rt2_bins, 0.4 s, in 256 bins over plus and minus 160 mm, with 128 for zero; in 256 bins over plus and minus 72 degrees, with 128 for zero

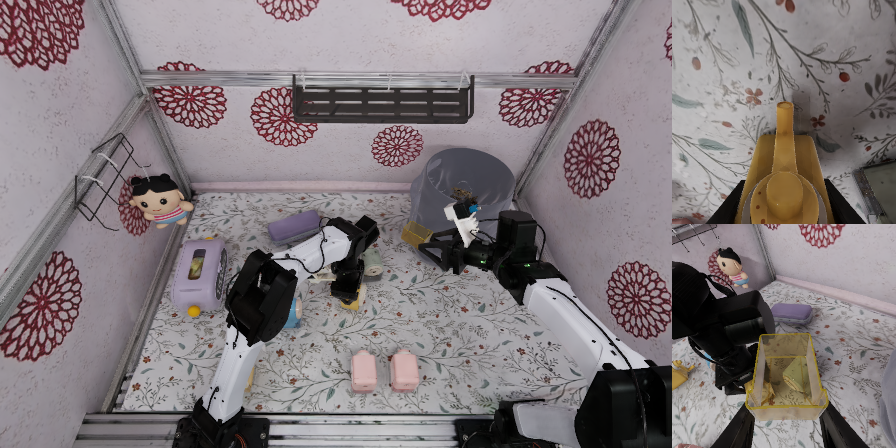R 347 -151 246, 51 79 -34, 75 -60 -26, 47. L 328 26 50, -3 -8 -100, 97 -25 -1, 47. Camera -131 59 879, 65 0 -76, 0 -100 0

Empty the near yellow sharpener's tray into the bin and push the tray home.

0 118 136 93 123 122 132 133 128 128 128 128 128 128 150
